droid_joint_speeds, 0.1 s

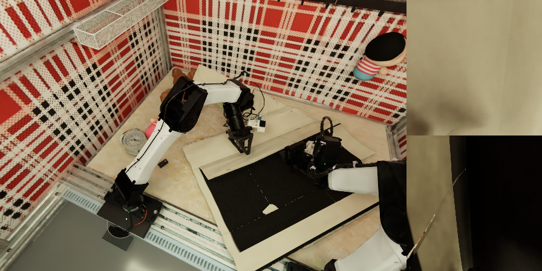R joints 16 103 40 26 -28 71, 384 -113 56, 55 63 -55, -36 -41 -84, 0. L joints -26 141 115 -79 43 21, 328 16 54, -47 -54 -70, -46 -53 72, 41. Camera -116 -7 700, 55 24 -80, 40 -92 0

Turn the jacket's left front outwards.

[0.00, 0.00, 0.00, 0.00, 0.00, 0.00, 1.00, 0.05, 0.01, 0.08, -0.12, -0.01, 0.07, 0.56]
